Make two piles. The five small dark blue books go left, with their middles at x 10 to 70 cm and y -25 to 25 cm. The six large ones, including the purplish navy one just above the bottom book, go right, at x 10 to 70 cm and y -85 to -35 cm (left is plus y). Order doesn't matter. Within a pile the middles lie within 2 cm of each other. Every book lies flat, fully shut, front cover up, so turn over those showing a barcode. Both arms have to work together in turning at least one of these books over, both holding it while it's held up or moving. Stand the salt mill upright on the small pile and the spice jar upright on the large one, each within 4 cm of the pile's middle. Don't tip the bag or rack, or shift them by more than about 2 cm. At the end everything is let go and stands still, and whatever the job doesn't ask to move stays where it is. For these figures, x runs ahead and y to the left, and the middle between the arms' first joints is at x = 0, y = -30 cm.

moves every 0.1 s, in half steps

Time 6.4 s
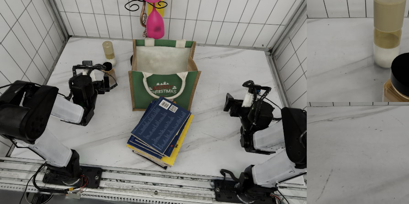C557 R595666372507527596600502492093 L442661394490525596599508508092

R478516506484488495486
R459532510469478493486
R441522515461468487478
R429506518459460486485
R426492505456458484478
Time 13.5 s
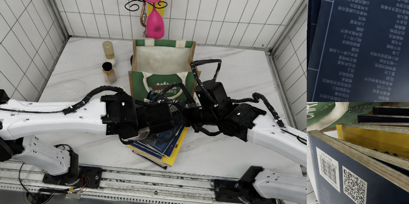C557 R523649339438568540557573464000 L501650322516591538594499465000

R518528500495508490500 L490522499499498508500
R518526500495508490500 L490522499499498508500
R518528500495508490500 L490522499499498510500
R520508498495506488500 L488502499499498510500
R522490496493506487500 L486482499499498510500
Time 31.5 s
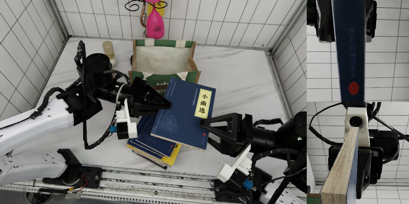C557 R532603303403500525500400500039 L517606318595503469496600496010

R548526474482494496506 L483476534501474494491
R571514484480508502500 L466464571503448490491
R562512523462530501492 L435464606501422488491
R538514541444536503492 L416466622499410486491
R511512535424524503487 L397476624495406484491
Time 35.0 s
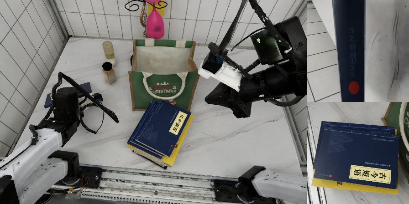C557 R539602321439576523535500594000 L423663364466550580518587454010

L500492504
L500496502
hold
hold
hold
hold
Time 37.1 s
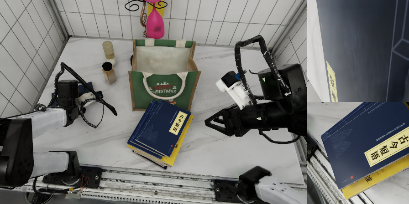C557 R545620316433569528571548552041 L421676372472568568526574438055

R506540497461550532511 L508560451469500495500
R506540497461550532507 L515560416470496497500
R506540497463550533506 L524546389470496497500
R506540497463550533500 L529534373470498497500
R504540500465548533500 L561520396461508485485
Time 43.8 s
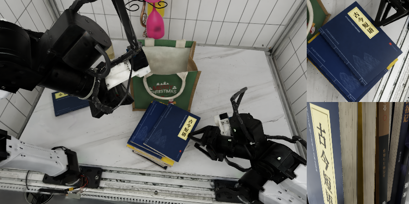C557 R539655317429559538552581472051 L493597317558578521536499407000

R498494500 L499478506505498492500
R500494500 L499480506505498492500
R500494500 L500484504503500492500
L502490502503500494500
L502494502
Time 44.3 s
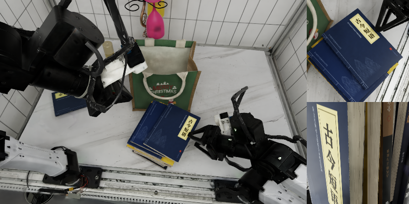C557 R539654318428558538551581473051 L493594317561575524537499407000

L504500502
L502504502
L502504502
L502506500
L500506500
L500506500
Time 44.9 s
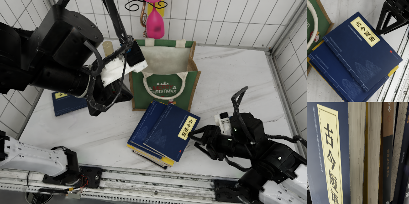C557 R539654318428558538551581473051 L493594318562574524537499407000

L500504500
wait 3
R479486516504506504500 L508506497483492491514
R459468532509512509500 L518508494466484479509
R451470532509508507500 L518504494453476466514
R453476534507506507500 L517488490450474454506
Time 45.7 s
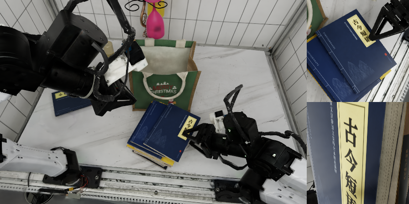C557 R534652318428558539551582474051 L494597318563575521544488411012

R466486529505506506500 L515476487447472444513
R474492520502504504500 L515470485444472439509
R483492512500502502494 L513470485440474437513
R488490505498502502494 L513468485438476437509
R494480503501502508482 L511466483438482435513
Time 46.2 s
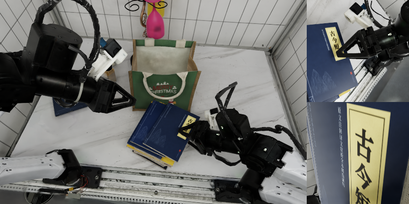C557 R531652321429558539551581472043 L493598318581556515552442437034

R498470502503500514486 L508464481440486435509
R496450504510500521474 L504466478440492433513
R491438507514500527480 L500464472440498433509
R487440507512500527476 L495470468442504435505
R485448507510500523486 L491472463444510437500
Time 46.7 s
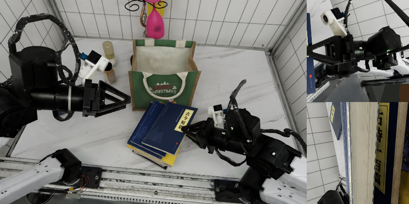C557 R530643322422545544540589479010 L490600317595528512531409472049

R490438501503496514490 L488482457449518444500
R492420495501496510492 L488492455454524452500
R468370477511480529492 L488498451461530463500
R444340459519464551492 L487502447467534471500
R440340435521450558492 L488494451482530478500
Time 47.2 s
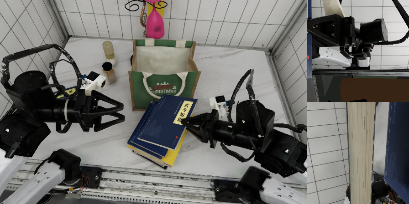C557 R527627319415534539530594484009 L488605312600506501506400501049

R443334419522442562492 L488492457494524482500
R458338415523444558492 L493484464503516490500
R470344416525448556492 L496482474505512493500
R482384435518460543492 L499486484504508496500
R488420453513470529492 L497488488504506498500
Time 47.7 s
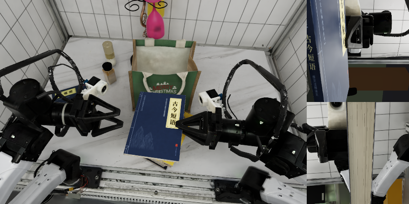C557 R520608308402509515509600496009 L487604309600501495501400502049

R493446470508482519492 L497492490504506498500
R496456480507488515492 L497494490
R497460486509492515492 L499494492
R497460488509494513492 L500496496
R497462490509494513492
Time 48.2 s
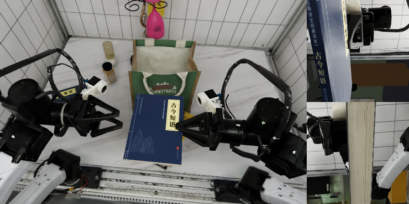C557 R520607306401507511507600496009 L487603308600500492500400501049

R497462490509494513492
R499466492509496513492
R500472496507498509492
R500484498505498506492
R500492500
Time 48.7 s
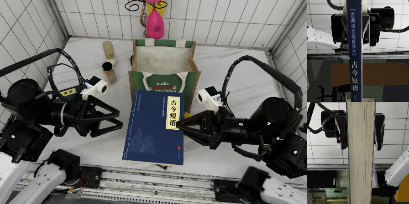C557 R520602304400501509501600500009 L487603308600500492500400501049

hold
R500504502
R500506504
R500506504
R500506502
R498506502
R498506502
R500506502
R500504502
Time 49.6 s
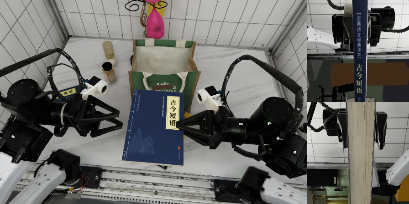C557 R520602304400500508500600501009 L487603308600500492500400501049

R500504500
hold
hold
hold
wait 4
L525494516502488498500
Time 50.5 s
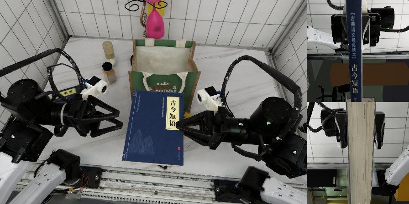C557 R520602304400501508501600500009 L487603308600500492500400501049

L549488532506476495500
L566492522506482495491
L570494524504484498491
L550500518502488500464
L531500509502496502469
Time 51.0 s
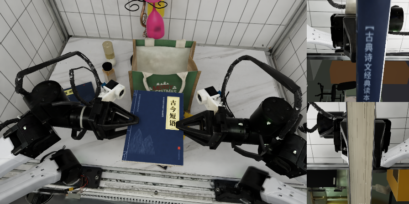C557 R520602304400502508502600500009 L498604305599501490501400503019

L511494507504496498474
R500496500 L505494506504496500489
R498508498498498498527 L503498508502496500491
R498520496495496494527 L503498508502496500491
R511534491489492491531 L505498512502494500491
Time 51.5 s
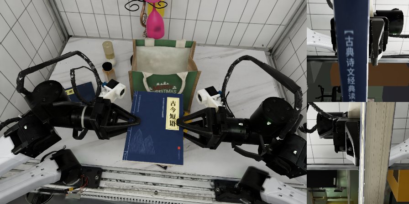C557 R520602304400501508501600500037 L498604306600501491502400503009

R523548486483490485511 L505494516502492498491
R549552492485494485506 L485478556503464490491
R568556496483498485500 L464460594504438482491
R547554514502510474491 L439462632502414478491
R518552524519516460491 L423474653498400476491
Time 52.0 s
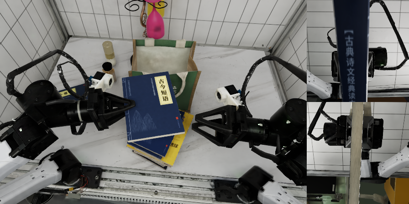C557 R530602306401503516503600504039 L493602320598497522496400502009

R498554526535512441485 L408494657492396479491
R501552538548516427490 L398510658486394479491
R512560541555514417485 L381518649484394479491
R521568534556508409490 L368518638486394479491
R533570527558500403486 L354522623488396479491
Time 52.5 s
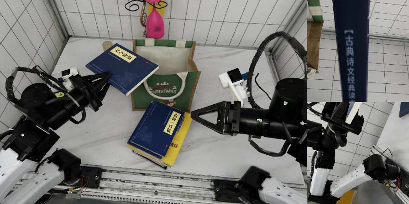C557 R529600310408528528537585537016 L474607348562497578487401507009

R540568521555494401491 L347526608490398479491
R549568514553486399487 L348546592487404485492
R555570509549482399492 L352562579483408489492
R559568505545476400500 L363588562478418498492
R560566501539472402500 L374606551472426502491
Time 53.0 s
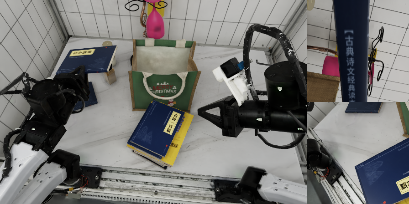C557 R534601313427557538564539567000 L447622365508512599480403513009

R558560499532470409500 L382622533468434507491
R554556497527470415500 L389626520465440511491
R534538499519476438500 L402624501463448511491
R516518501514480459500 L411622488461452513491
R512518499506488473500 L436608482465466511491
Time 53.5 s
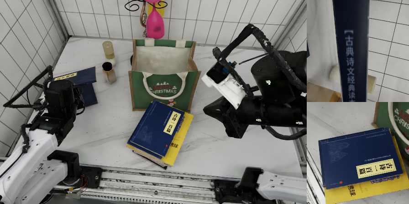C557 R537601314441569541560503580000 L428650368474540588481409536009

R512522495500494480500 L454598478469476511492
R513532493494496482500 L473560484481484508491
R511532493492498483500 L481530490492490505492
R512532495491500485500 L486506495500492502492
R512532495491502485500 L488500497502492502491
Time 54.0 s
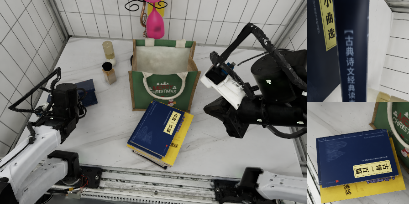C557 R537601314443571541558499582000 L425660366467549580482413546009

R510528495491502487500 L490500497502494502492
R508522497493502491500 L490500497502494502491
R504514498495500494500 L492502497
R502508498 L494500499
R500506500 L496498500
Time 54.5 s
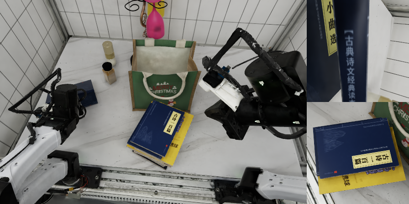C557 R538604313446574539558499582000 L424660365465549580482413546009

L498496502
L498496502
hold
hold
hold
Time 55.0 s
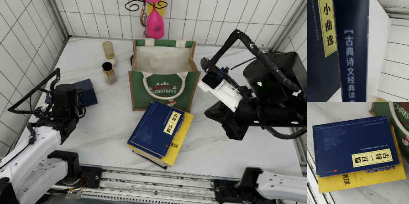C557 R538605313447575539558499582000 L424660365464548580482412545009

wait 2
R496508500489508513514 L503514506506506499491
R494518503478518522509 L503526512512510499492
R498530500468526529514 L505546506504510500514
R500530498465530533506 L508550503498510500506
R504534496461534538514 L513528509492510497519
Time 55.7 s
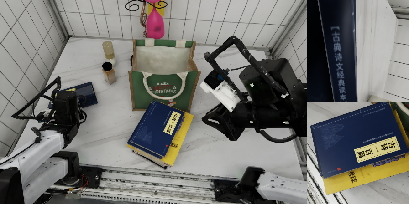C557 R540613314446577535568516572018 L423668365465548581481412544020

R507536493459538540509 L511520511481510494511
R507540491458540542514 L508520519475508488524
R505540492458542542509 L506522528471508485516
R503544494456542542514 L503538530465508485518
R501544494458542544509 L498550526463508485510
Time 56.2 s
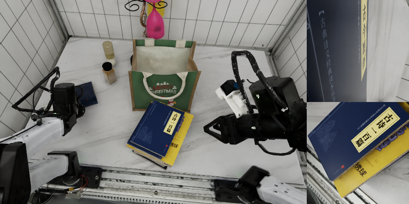C557 R545625313440573532579546542040 L421671369469560574476420555051

R501542494458542546513 L500552518465506487505
R499542492460540546509 L501546508469506491500
R499540494460538546505 L511544471473504494500
R499542494462538546500 L520546436474500498500
R498538496466534543500 L531528415474504500500
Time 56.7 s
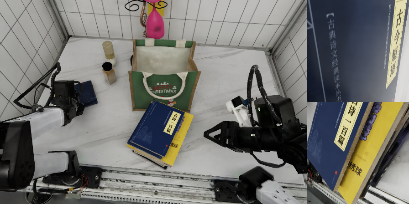C557 R549638313433567533572570503051 L421677368471570566473428564054

R496534496469530541500 L533514401474506504500
R496528498473526537500 L542502430471530515493
R496526498477524534500 L550508451460554524493
R498520498482520526500 L558532449441576537488
R500518496488516519500 L567530446434592546492
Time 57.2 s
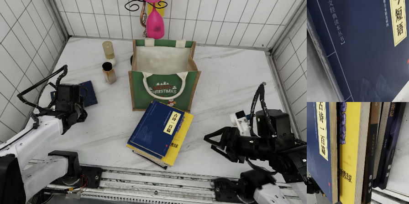C557 R550647312429561535558579479051 L428673361477572565492432573044

R498504498493508513500 L573524439434604548488
R496498500497504510500 L570522434436610548492
R496492500499500508500 L566518426438612548488
R494492501 L563516420438614548492
R496492498 L559510416442616545488
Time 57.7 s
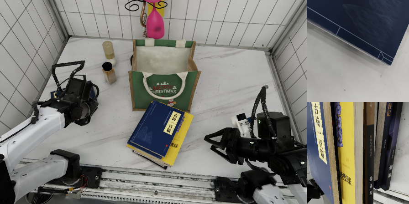C557 R550649313428559536553581474051 L443672355493585552562463569023

R494494499 L555504413444616545492
R496494498 L548500409446618543488
R498496500 L546496408447620541492
L540492406449620537492
L536490406451620534500
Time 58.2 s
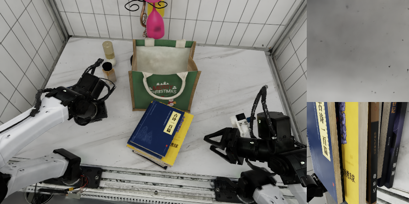C557 R550648312426558535552582475051 L454668345503594534599492515004

L534484407453622532494
L534482409452622530500
L534476413454624526500
L535472419456624524500
L546464432462626519500
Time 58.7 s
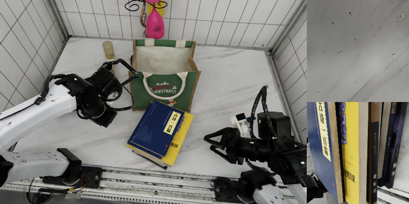C557 R550648312426558535552582475051 L464662337506599515583503445000

L557456445465626515500
L578452471471620509500
L592452492476614506500
L595466508480596504500
L594480516482578504500
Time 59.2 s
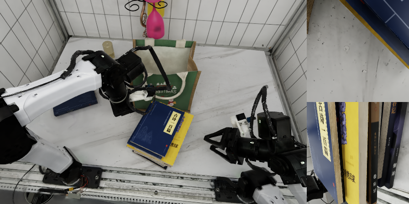C557 R550648312426558535552582475051 L484652342510599506531502405000

L550518500483546510500
L513546485485520513500
L487550465483508516500
L485540463485504513500
L500520476491502507500
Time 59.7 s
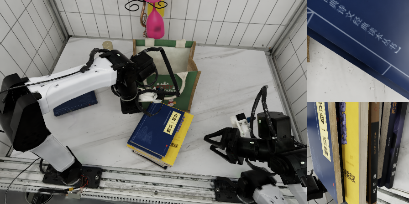C557 R550648312426558535552582475051 L489657345509600504519502402000

L509508485492500503500
L505506486492498503500
L498508482490498505500
L496508478489500507500
L494508474487500507500
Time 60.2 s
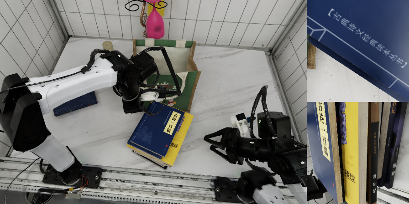C557 R550648312426558535552582475051 L491657346511599506520504402000

L492508475487500507500
L492508473487502507500
L492508475487502507500
L494508478489502507500
L495504484490500505500
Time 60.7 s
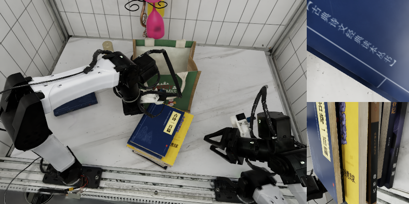C557 R550648312426558535552582475051 L490658344508600502520500402000

L497498492
L500496498
hold
hold
hold
L518500498504496498500
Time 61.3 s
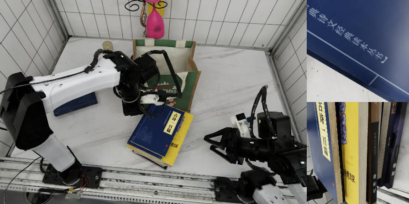C557 R550648312426558535552582475051 L490658343507600500520499402000

L534500495506494497500
L551498487506494497500
L557500485504496498500
L557500487504496498500
L555502485504496498500
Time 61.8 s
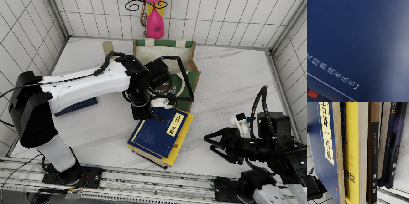C557 R550648312426558535552582475051 L498658339508600500520499402000

R500498502502502498500 L555502481
R500498504502504500500 L554502479
R497502512504506498500 L554502479502498500500
R494508519504508498500 L554504479
R486516521506508499500 L533502485500500502500
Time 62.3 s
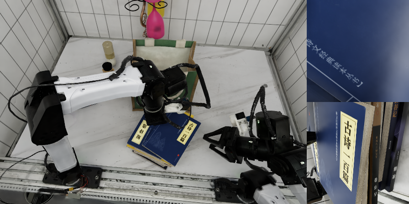C557 R549648313427558537553581476051 L508657334508600501520499402000

R480528526504510502500 L511500489498502504500
R478534526504508502500 L484464503500498504500
R476530528504508504500 L469432513502494502500
R473522531505508506500 L470402499507490491500
R466520529505508506500 L470388481512486481500
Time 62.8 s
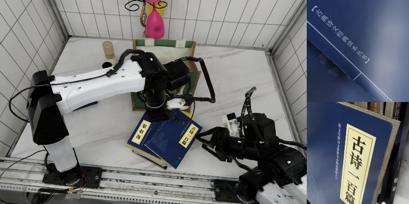C557 R545653316428558538553582476051 L510651334509600501521500402000

R467518517500504502500 L459358464517482468500
R473516508496500500500 L454336460522478456500
R485510507 L448324456521478448500
R495508507 L442326457521478442500
R496504504 L440344457517482444500
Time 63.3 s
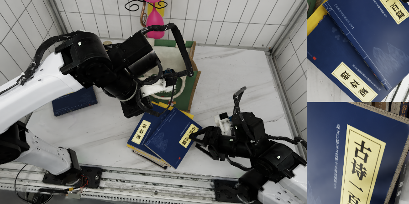C557 R540656317427559535553581475051 L500616325540590516533502406000

R498504502 L442360459515484446500
R498506500 L451392466512490457500
R500508500 L457418472509492465500
R500508498 L475454488506494479500
R500506500 L490478499505496490500
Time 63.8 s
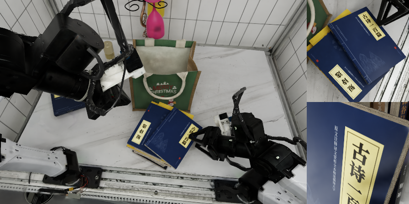C557 R540656317427558535553581475051 L491598317560577522537498407000

L501490506506496495500
L505494508506498497500
L505494508506498495500
L505492510506496495500
L505492510506498495500
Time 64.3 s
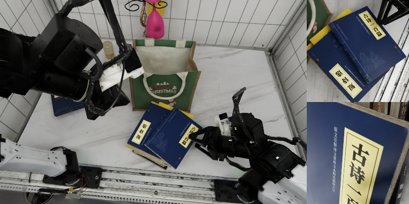C557 R540656318427558536552581475051 L490598317560577523538499407000

L505492508504498496500
L505494506
L502494504
hold
hold
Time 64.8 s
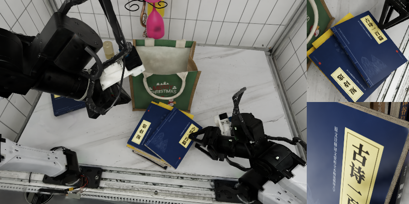C557 R540656318427558536552581475051 L491597318561575524538499408000

hold
hold
R502502504500520500500 L506506495487494491514
R505502510498540500500 L511510493474488482508
R494494503500538504500 L511512491464482475511
R490486503503536508500 L513508489457478470500
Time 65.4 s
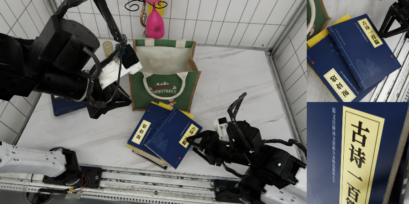C557 R537656314429558540550582472051 L491599318564573522544488411011

R477474514505524510500 L513502487452476462511
R466466525507514511500 L513500487448474458508
R465474539505512508500 L511500487446474455511
R463478537504508504500 L511496485446476453508
R469476533505506506500 L511496485445480451511
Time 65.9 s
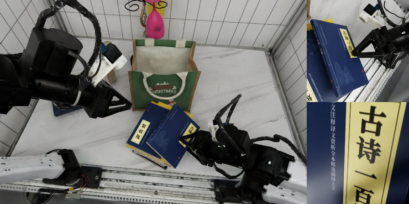C557 R532658316431559543550581469051 L490601317577561517554453430029

R472470529505506506500 L511492485445482451508
R480466522505504508500 L511492483445484451511
R486462519505504506500 L510490481443488449507
R491454515507504511482 L510492481443492449511
R495446510509502515482 L508490481443494449508
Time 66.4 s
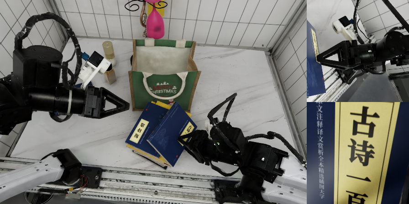C557 R531659317432561542551580467043 L489602316589544515546423455044

R489422515516502527470 L506488475443502449506
R483404518521502534480 L506490475443506449500
R481410518519502530476 L504494474445512451500
R483416516517500529486 L501494468450520452500
R485400509512498523500 L497492466456524460500
